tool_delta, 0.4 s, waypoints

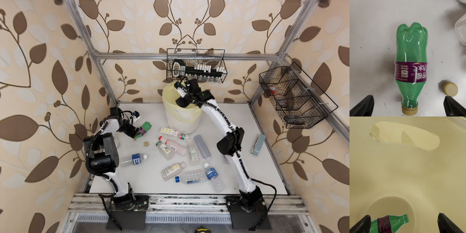R 45 647 675, -37 65 66, 72 -25 65, 78. L -264 788 531, 32 85 41, 80 -1 -60, 83. Camera 883, 0 77 63, 100 0 0

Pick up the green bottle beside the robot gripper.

R499500501501499500501 L500504503498500500501
